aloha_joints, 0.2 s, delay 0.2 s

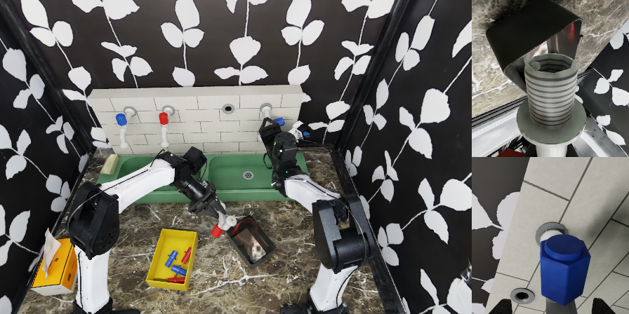R joints 15 100 64 34 7 68, 530 -198 293, 99 10 -3, 1 -38 -92, 63. L joints -34 116 95 -61 51 -52, 273 -30 161, -36 -70 -62, 39 -72 58, 18. Camera -143 -71 889, 67 -1 -74, -1 -100 0
[-0.591, 2.024, 1.659, -1.072, 0.882, -0.909, 0.19, 0.263, 1.741, 1.126, 0.586, 0.126, 1.179, 0.67]

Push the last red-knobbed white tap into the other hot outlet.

[-0.591, 2.023, 1.659, -1.072, 0.882, -0.909, 0.00, 0.267, 1.727, 1.121, 0.565, 0.127, 1.181, 0.99]
